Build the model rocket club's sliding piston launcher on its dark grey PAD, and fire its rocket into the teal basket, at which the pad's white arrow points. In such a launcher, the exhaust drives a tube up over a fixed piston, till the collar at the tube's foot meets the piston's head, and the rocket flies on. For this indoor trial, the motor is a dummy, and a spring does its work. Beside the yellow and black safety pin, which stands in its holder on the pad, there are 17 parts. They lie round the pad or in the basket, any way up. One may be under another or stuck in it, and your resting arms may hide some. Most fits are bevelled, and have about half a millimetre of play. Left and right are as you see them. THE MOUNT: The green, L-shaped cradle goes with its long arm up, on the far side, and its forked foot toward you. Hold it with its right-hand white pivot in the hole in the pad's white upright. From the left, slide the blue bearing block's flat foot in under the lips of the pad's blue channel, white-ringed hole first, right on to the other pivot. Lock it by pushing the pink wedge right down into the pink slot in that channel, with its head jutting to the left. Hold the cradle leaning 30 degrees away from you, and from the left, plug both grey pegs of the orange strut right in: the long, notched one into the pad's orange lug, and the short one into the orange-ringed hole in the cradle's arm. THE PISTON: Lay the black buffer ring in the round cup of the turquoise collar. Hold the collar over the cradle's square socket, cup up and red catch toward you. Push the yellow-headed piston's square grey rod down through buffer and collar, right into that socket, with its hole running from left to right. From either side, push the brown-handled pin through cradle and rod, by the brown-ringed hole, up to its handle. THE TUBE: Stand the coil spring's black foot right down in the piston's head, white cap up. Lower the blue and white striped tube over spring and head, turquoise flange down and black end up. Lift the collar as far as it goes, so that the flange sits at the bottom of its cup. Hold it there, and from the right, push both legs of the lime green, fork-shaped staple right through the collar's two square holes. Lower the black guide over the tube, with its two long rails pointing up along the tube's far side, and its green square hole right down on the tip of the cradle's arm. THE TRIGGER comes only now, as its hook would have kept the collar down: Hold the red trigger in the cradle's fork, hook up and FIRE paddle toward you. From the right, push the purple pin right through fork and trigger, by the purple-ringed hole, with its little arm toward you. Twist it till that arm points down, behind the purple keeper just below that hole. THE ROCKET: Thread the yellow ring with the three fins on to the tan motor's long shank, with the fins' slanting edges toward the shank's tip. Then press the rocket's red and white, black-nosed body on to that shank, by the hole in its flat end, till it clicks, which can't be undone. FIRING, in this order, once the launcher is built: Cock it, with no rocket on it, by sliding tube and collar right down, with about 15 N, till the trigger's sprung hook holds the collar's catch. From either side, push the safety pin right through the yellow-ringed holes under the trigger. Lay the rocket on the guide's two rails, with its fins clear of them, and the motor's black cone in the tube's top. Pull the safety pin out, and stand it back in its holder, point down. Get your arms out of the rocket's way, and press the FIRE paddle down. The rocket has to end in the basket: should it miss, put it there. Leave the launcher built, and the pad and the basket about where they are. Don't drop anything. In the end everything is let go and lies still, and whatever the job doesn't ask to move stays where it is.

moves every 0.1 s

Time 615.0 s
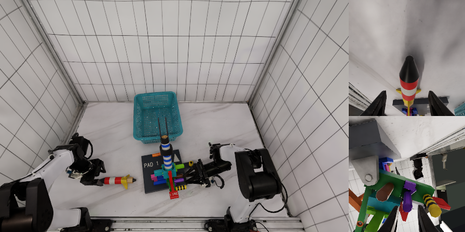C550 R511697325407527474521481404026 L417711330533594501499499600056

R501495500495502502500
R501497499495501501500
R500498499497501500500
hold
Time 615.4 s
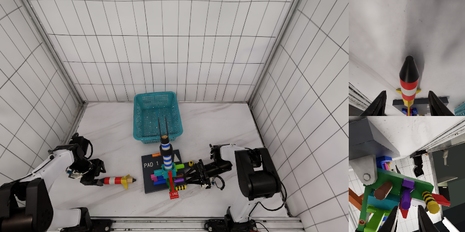C550 R512696325406525475519477405026 L417711330533594501499499600056

hold
hold
hold
R500500502498500500500
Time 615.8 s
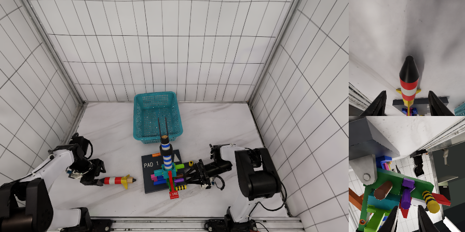C550 R512696325406524475519476405026 L417711330533594501499499600056

R499501503494499500500
R499501503495499500500
R499501502496499500500
hold
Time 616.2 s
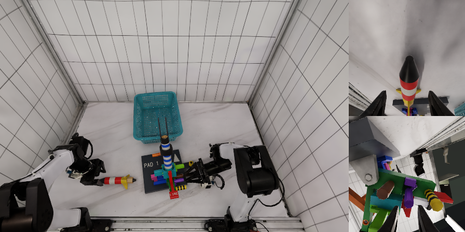C550 R512696326406524474519472406026 L417711330533594501499499600056

hold
hold
hold
hold
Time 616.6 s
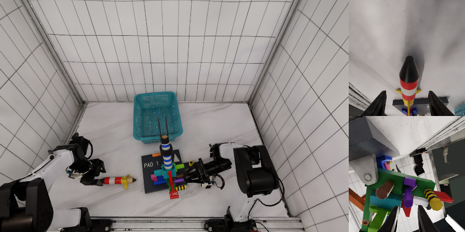C550 R512696326406524474519472406026 L417711330533594501499499600056

R500502499
hold
hold
R498501499
